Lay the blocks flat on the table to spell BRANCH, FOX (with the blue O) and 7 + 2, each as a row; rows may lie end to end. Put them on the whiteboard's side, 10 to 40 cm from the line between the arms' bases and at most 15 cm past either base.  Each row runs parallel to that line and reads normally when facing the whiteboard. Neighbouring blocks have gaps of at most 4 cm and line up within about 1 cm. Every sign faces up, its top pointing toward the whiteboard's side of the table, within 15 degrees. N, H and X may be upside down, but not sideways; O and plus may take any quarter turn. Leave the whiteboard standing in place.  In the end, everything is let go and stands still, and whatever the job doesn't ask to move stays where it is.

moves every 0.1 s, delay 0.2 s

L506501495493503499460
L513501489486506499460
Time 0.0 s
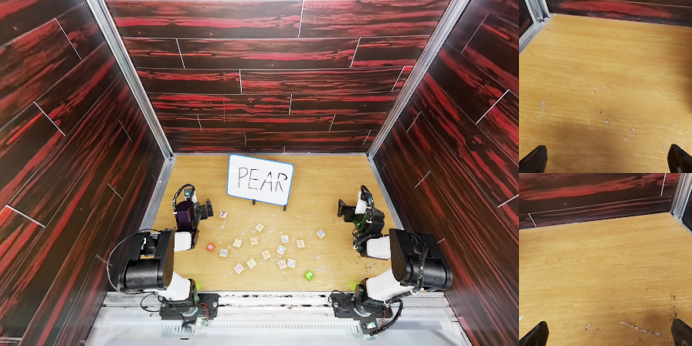C551 R600703374502530595599509495094 L431708376489545588599496514094

L523499481481509499477
L532496478479511499500
L536502471475512499500
L536510465472511500500
L535512461471510500500
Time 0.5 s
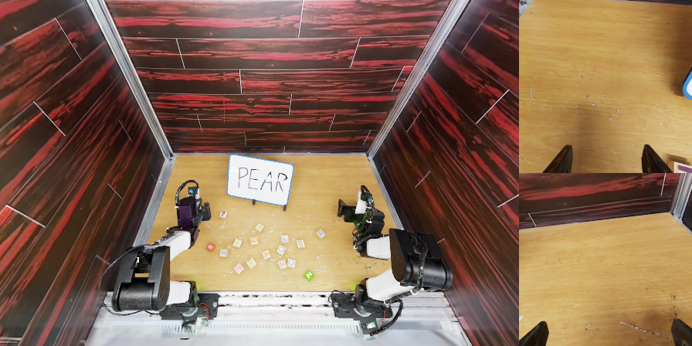C551 R600703374502530595599509495094 L437706371496559581600497507053

L534511460471510501500
L532508460472509502500
L530506461473508503500
L530506461474508503500
L529508460473508504500
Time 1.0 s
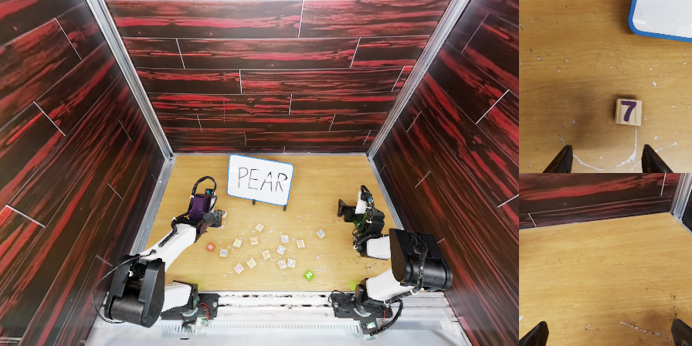C551 R600703374502530595599509495094 L453709359506581558600498491053

L528510460473507505500
L527509460473507506500
L517506470480504505500
L514504473482503505500
L513503475484503505500
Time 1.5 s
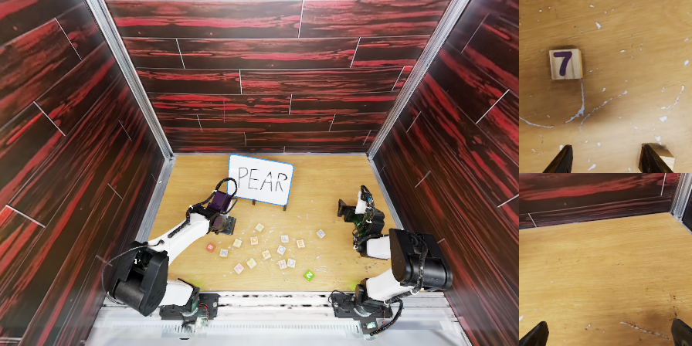C551 R600703374502530595599509495094 L466712347508595531598500478053

L516502477484504504500
L512500481488503503500
L508500483489502503500
L507499484490502503500
L508499486490502503500
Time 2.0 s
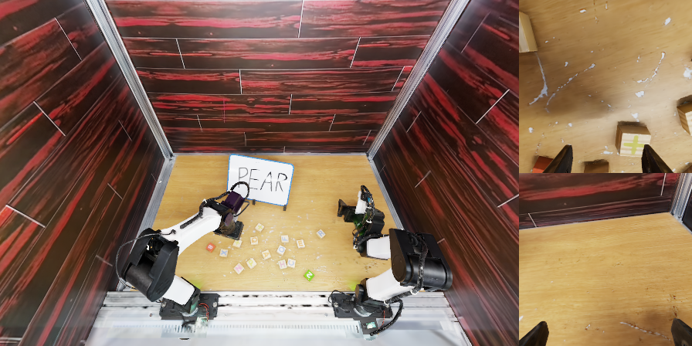C551 R600703374502530595599509495094 L472714339504599514596500472053

L508499487491502503500
L507499488491502503500
L506499488491502503500
L506498488492502503500
L504498489493501502500
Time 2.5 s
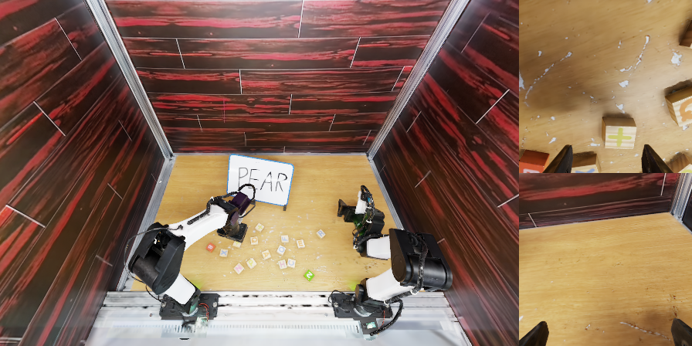C551 R600703374502530595599509495094 L475715337502600507595501469053

L502497491494501502500
L500497493495500501500
L500497494496500501500
L500497495497500501500
L499497495497500501500
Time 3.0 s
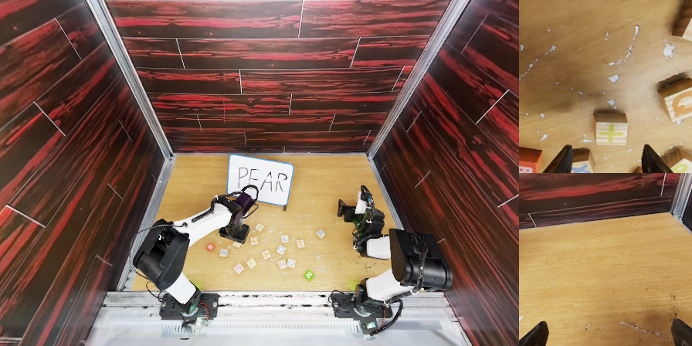C551 R600703374502530595599509495094 L477715335500600503594500467053

L500497496
L500499497
L500500498
hold
hold
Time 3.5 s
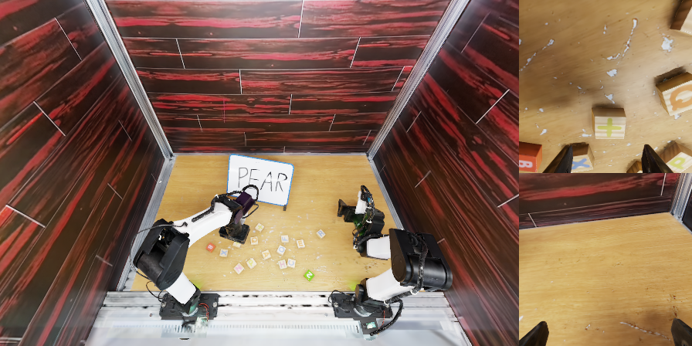C551 R600703374502530595599509495094 L477714334500600500594500467053

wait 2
L501507500
L501512500
L501516499
L500518498
L499517497
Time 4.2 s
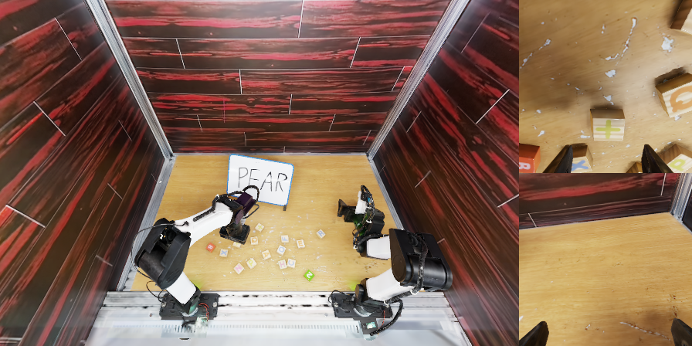C551 R600703374502530595599509495094 L477715334500600500594500467053

L499515498
L499514498
L499514498
L499514498
L499511498
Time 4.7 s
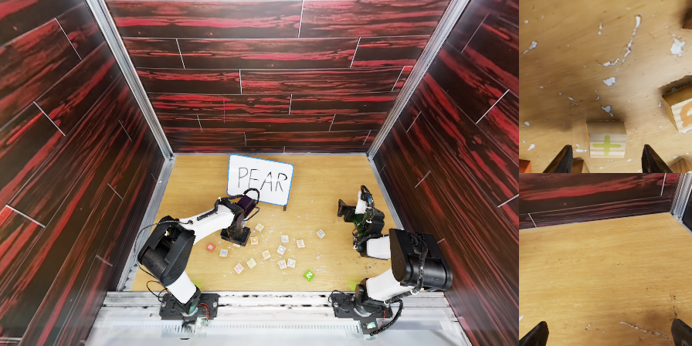C551 R600703374502530595599509495094 L477719334500600500594500467053

L498508498
L498506497
L498506497
L497506496
L497506496
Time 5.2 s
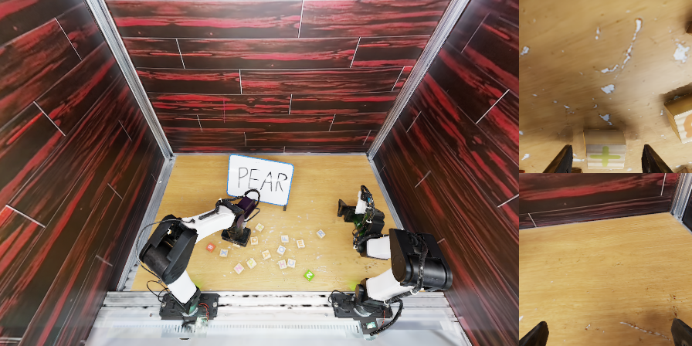C551 R600703374502530595599509495094 L478721334500600500594500467053

L497504497
L499502499
hold
hold
hold
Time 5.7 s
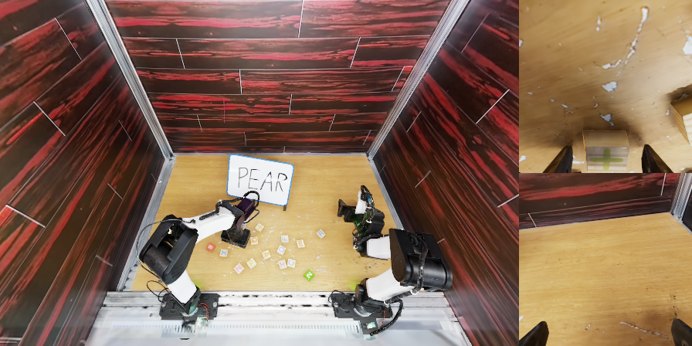C551 R600703374502530595599509495094 L477723333500600500594500467053

hold
L499500500500499501460
L499500500500499501460
L500500500500499500467
L500500500500500500471
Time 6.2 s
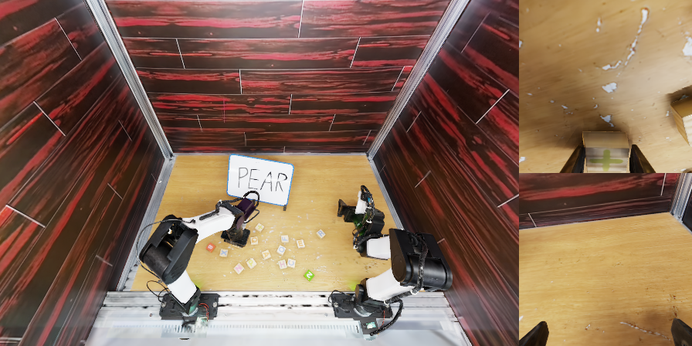C551 R600703374502530595599509495094 L477723333500600500594500467032

L500500499499500500471
L500500500500500500471
L500485500500497500490
L500471500500495500490
L506466496500490500490
L514465495502486499490
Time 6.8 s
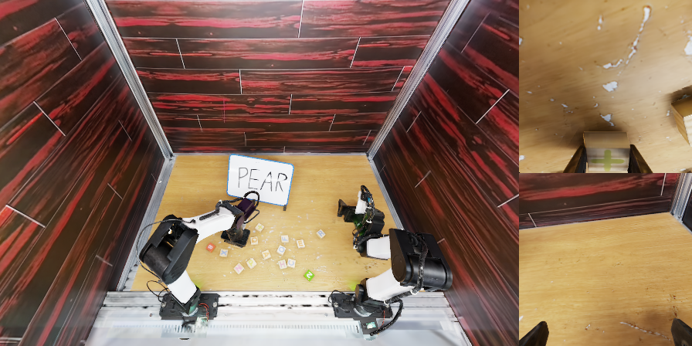C551 R600703374502530595599509495094 L477722333499600499595500469030

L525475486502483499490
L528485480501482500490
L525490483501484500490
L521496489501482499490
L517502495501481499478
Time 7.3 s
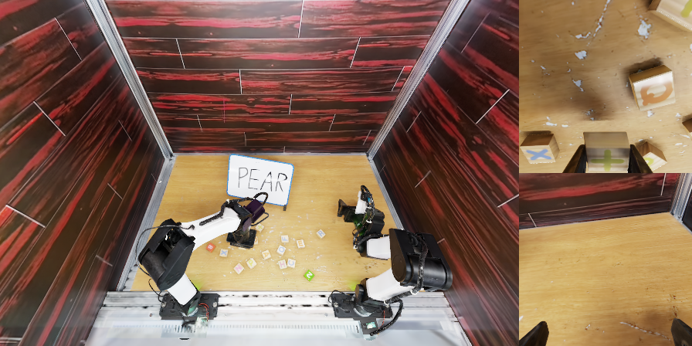C551 R600703374502530595599509495094 L485715327499600499598501481026

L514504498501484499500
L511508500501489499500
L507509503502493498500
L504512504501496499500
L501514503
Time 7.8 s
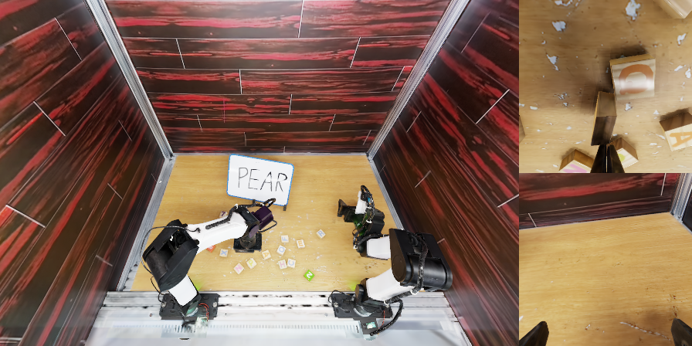C551 R600703374502530595599509495094 L490716323499600499600501497000

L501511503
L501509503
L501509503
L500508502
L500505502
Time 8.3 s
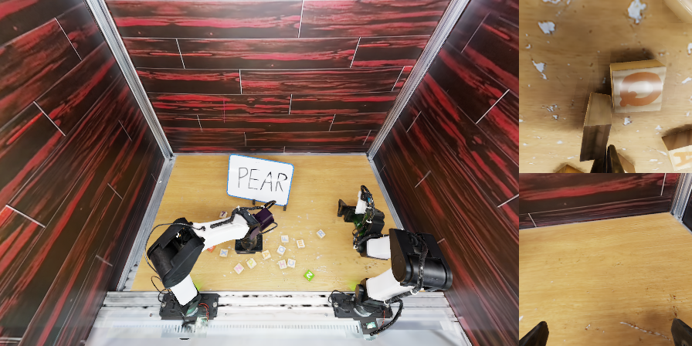C551 R600703374502530595599509495094 L490721324499600499600501500000

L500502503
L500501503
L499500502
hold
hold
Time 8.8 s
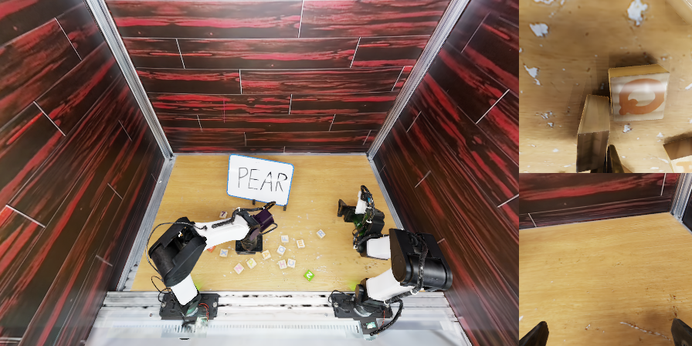C551 R600703374502530595599509495094 L491722324500600499600500500000

L502494500500508500500
L506487499501516500500
L511485501501523500500
L516482505501527500500
L514485506501522500500
L509491509500521500500
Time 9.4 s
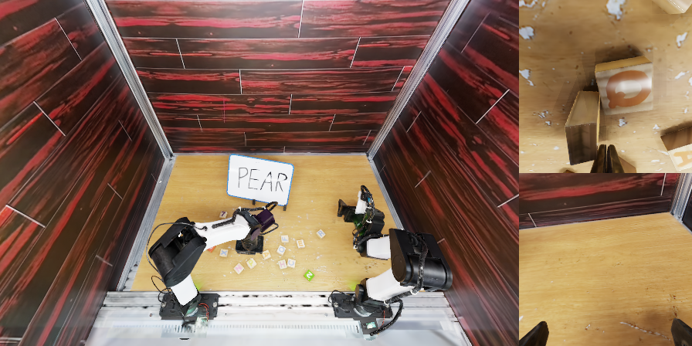C551 R600703374502530595599509495094 L492721324500600499599500488000

L505495509500520501500
L505496510500519501500
L505495510500516500500
L502494510501515500500
L500495511501515500500
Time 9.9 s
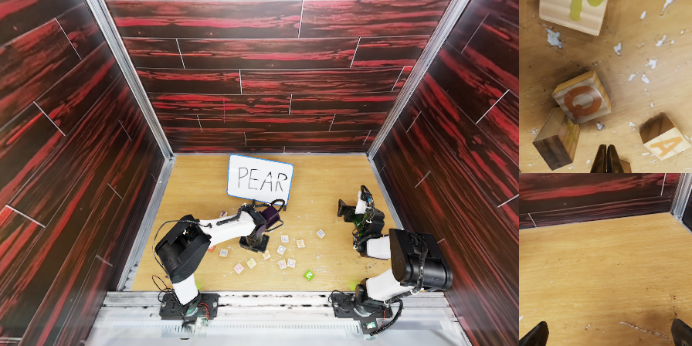C551 R600703374502530595599509495094 L496719326499600499593500463000

L499495512501516500500
L499495513501516500500
L500495511501512499500
L501494508501508499500
L502494506501505499500
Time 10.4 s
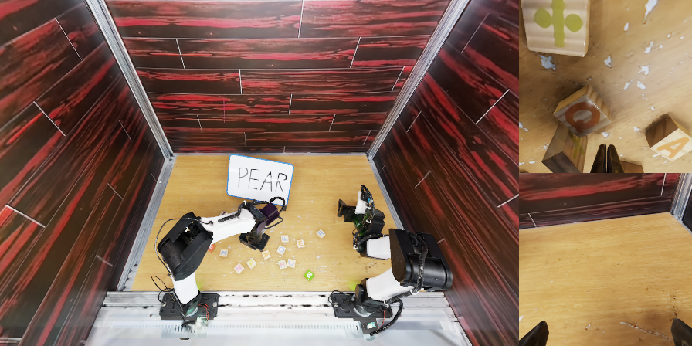C551 R600703374502530595599509495094 L495720329499600499586500450000

L503494505501504499500
L503494505
L503494505
L502496505
L500498503
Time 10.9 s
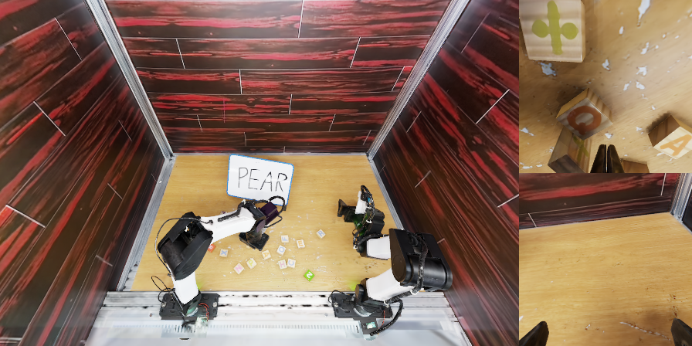C551 R600703374502530595599509495094 L495719329499600499584500446000

hold
hold
hold
hold
hold
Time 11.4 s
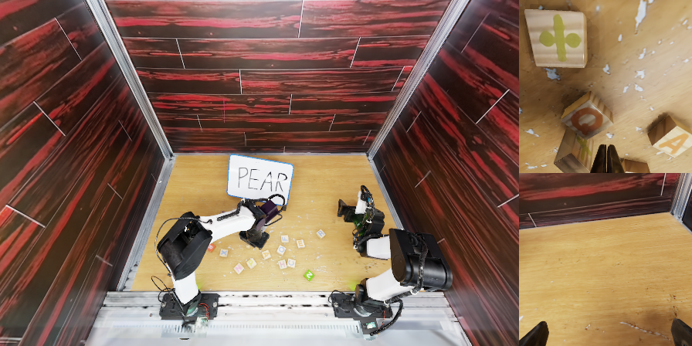C551 R600703374502530595599509495094 L495718330500600499584500445000

L495500501
L490499501
L486500501
L485500499
L484499497
L486497498
L487495499
L488496499
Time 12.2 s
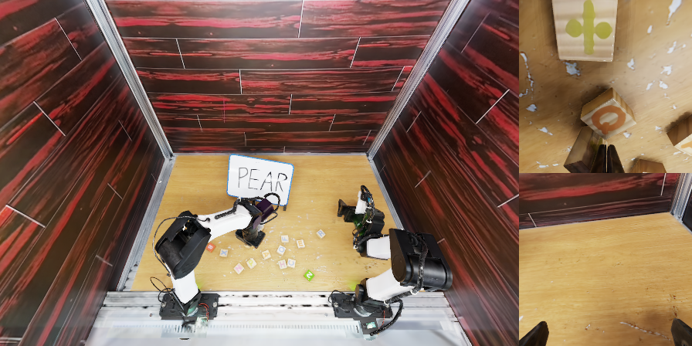C551 R600703374502530595599509495094 L491719331498600498584500446000

L484489499501509499540
L480483499501517499540
L484484498501534499537
L489489495501548500513
L494496493500559500507
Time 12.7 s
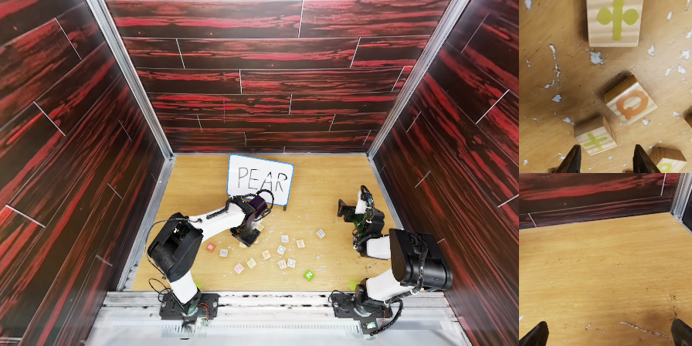C551 R600703374502530595599509495094 L485715333500600500577500436045

L496499494500564500500
L497499494500566500500
L497499494500567500500
L497499494500549500500
L497499494500531500500
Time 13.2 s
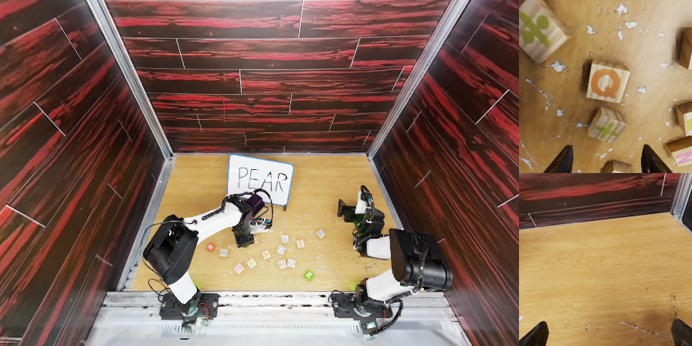C551 R600703374502530595599509495094 L484715333499600500523500403052

L498499494499516499500
L498498494499508499500
L498499493499504499500
L498499494
L499499494
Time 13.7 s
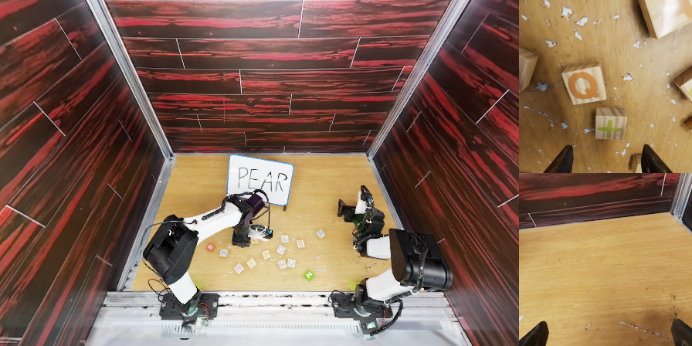C551 R600703374502530595599509495094 L484715334498600500490500401052

L500498496
L501499497
L501500498
L501501498
hold
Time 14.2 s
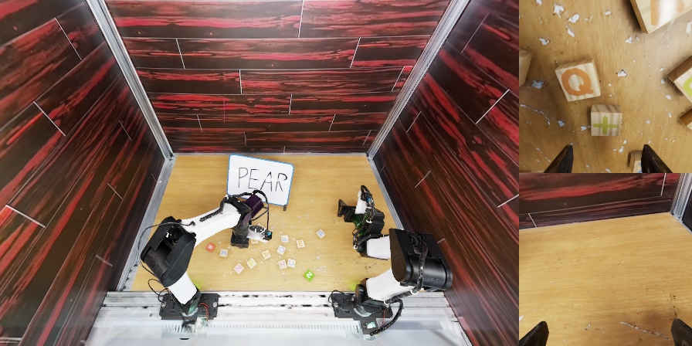C551 R600703374502530595599509495094 L483714333499600500488500401052

hold
hold
hold
L500507501
L500512501
L501515502
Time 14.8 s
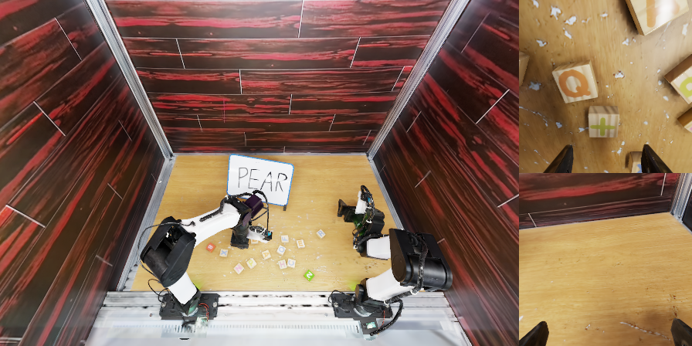C551 R600703374502530595599509495094 L483714332499600500488499401052

L502516504
L503515506
L503516505
L502515505
L502515505
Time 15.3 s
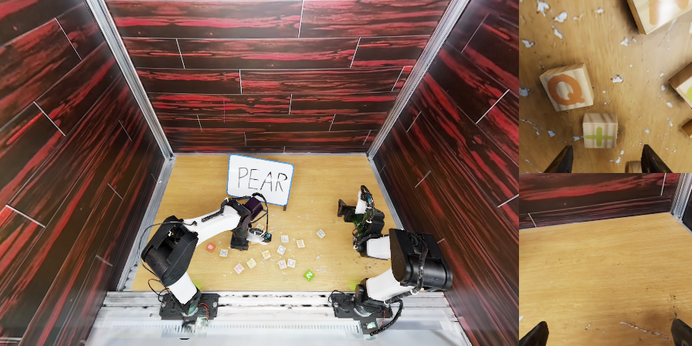C551 R600703374502530595599509495094 L483718332499600500488499401052

L502514505
L501511505
L501508504
L501506503
L500506503
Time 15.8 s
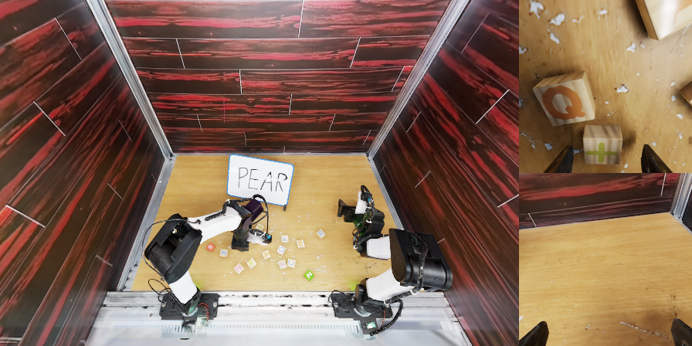C551 R600703374502530595599509495094 L483721332500600500488500401052

L500506503
L500506502
L500504502
hold
hold
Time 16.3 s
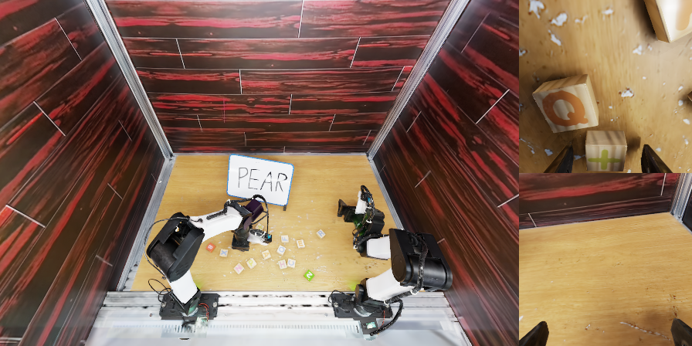C551 R600703374502530595599509495094 L483722333499600500488499401052

hold
hold
hold
L499500500500501500460
L499499500500501500460
L500499500500501500467
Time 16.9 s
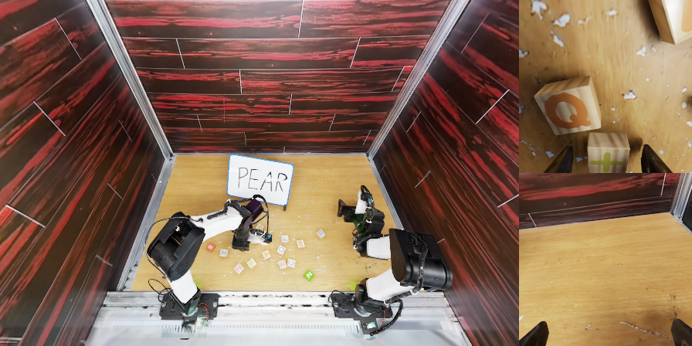C551 R600703374502530595599509495094 L483723333499600500489500401043

L500500499500501500473
L500500499500500500473
L500500499500500500473
L500485499500499500490
L500470499500498500490
L502466493500495500490
L505466489502492499490
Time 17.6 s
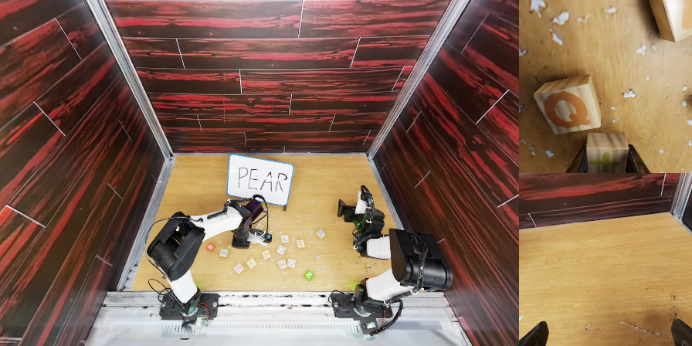C551 R600703374502530595599509495094 L483722333499600499488499401028

L505482483502490499490
L505496480501490500490
L503503484500491500490
L502507492501493500490
L504506500503495498490
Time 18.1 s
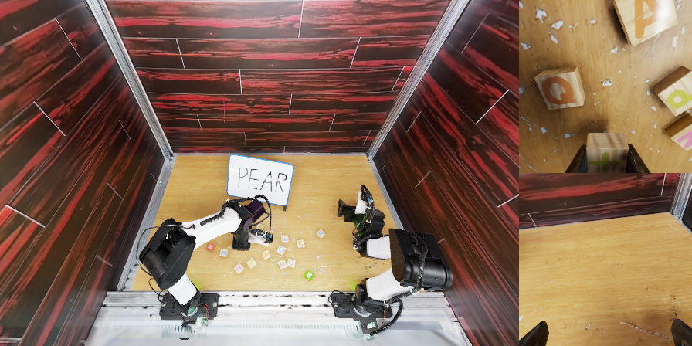C551 R600703374502530595599509495094 L483717327498600498496498400028

L505506502503497498490
L504507502503498498490
L505507503502498499490
L504508502
L504509502
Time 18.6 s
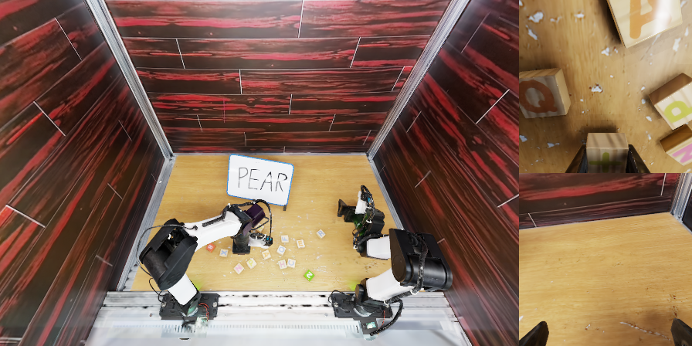C551 R600703374502530595599509495094 L483720326499600499499499400028

L503507501
L503504501
L503502501
L503501501
L502501500
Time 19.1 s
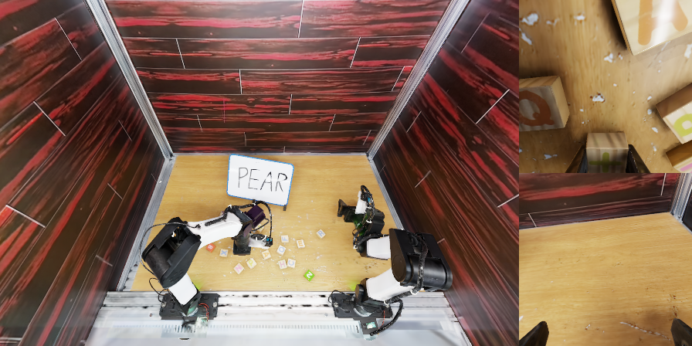C551 R600703374502530595599509495094 L484722326499600499499499400028

hold
hold
hold
hold
hold
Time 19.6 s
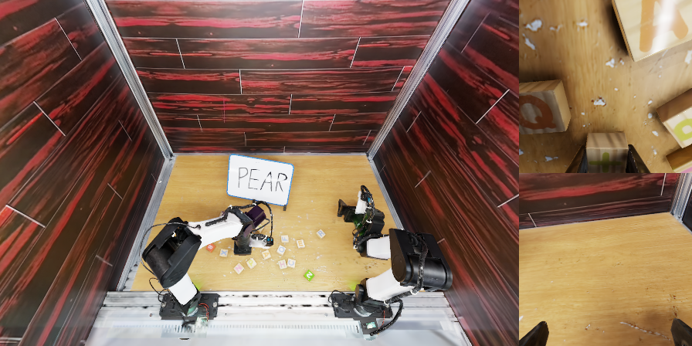C551 R600703374502530595599509495094 L484722326499600499500499400028

hold
L499500500501500500514
L499500500500500500514
L500499500500500500513
L501498501
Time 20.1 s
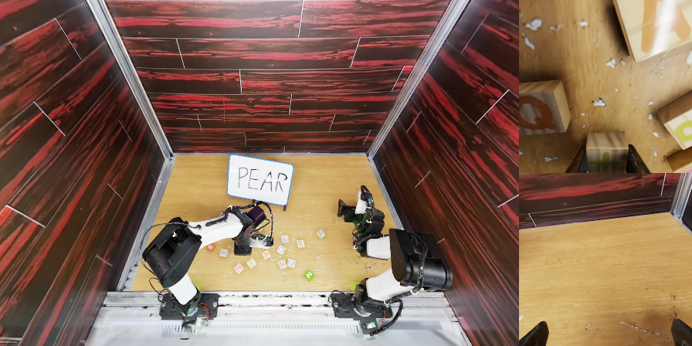C551 R600703374502530595599509495094 L484723326499600500501500400040

L501498501
L501498501
R489501494493497500460 L501484501501498500500
R478502488485495499460 L501469501500495500500
R466501482482493499475 L496466506501491499511
R462504479480494498500 L491469510502488498511
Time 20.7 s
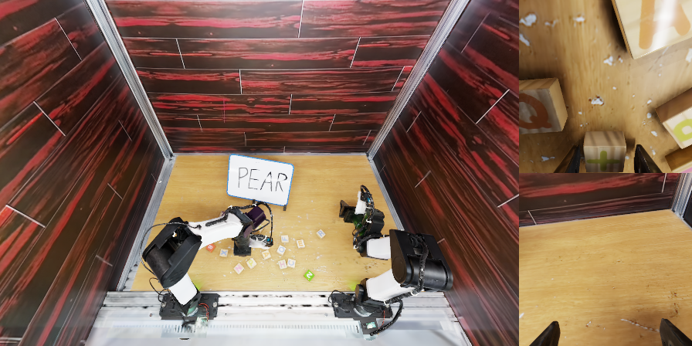C551 R599703373501533594600509496066 L484722326498600499502499400041

R463516474477496497500 L483477510500487499506
R478522477480499498500 L485486507499490500500
R480520477481500498500 L481487514500490500500
R478515477482500497500 L476487521501489499500
R468507477482498497500 L468486529501487499500
